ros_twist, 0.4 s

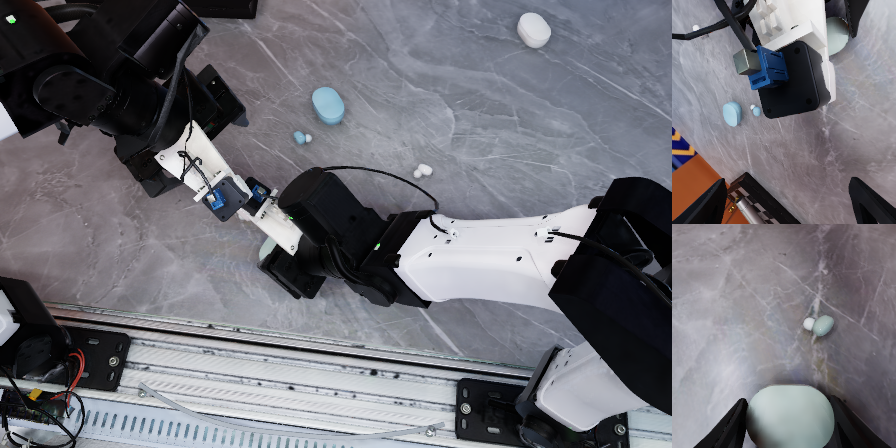R 168 36 29, 26 61 -75, 92 -39 0, 59. L 222 111 173, 33 -26 -91, -63 66 -42, 87. Camera -99 -70 701, 42 5 -91, 13 -99 0

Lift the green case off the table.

right_twist: {linear: {x: 0.000, y: 0.000, z: 0.000}, angular: {x: 0.00, y: 0.00, z: 0.00}}
right_gripper: {position: 0.053}
left_twist: {linear: {x: 0.060, y: 0.018, z: -0.039}, angular: {x: -0.87, y: 0.45, z: 0.41}}
left_gripper: {position: 0.088}
